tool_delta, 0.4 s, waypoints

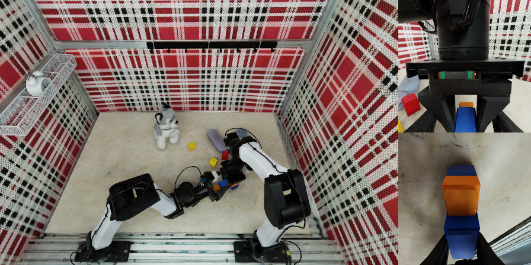R 117 800 372, -20 97 -13, 43 -3 -90, 31. L 102 768 367, 89 -5 46, 46 0 -89, 66. Camera 887, 0 78 63, 100 1 0

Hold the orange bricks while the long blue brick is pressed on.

R494500501502499500469 L458501475500478500499
